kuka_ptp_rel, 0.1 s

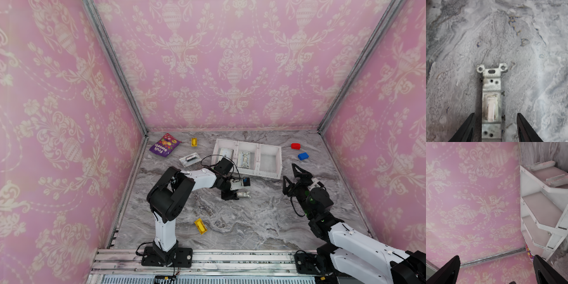R joints 26 55 11 39 14 106, 308 -201 196, 97 21 -10, -15 22 -96, 80. L joints -35 107 59 -19 27 47, 277 18 36, 3 -58 -82, -100 -4 0, 45. Camera -134 88 897, 65 5 -76, 5 -100 -3

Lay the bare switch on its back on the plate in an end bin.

R: GRIP(80.0)
L: PTP_REL {A1 -0.09, A2 0.38, A3 0.17, A4 0.08, A5 -0.03, A6 -0.12}
L: GRIP(44.4)
